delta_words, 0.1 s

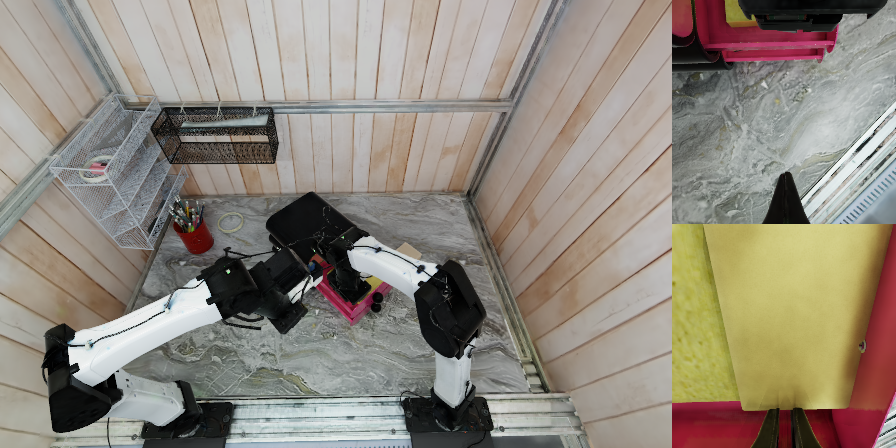R 29 782 394, 4 100 3, 66 -1 -75, 11. L -101 672 301, 26 93 24, 68 0 -73, 0. Camera 880, -1 77 64, 100 1 0

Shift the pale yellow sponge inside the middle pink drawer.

R right 7 down 4 away 2 tipnear 1 cw 9 tipleft 1 open 10 L right 0 tipaway 0
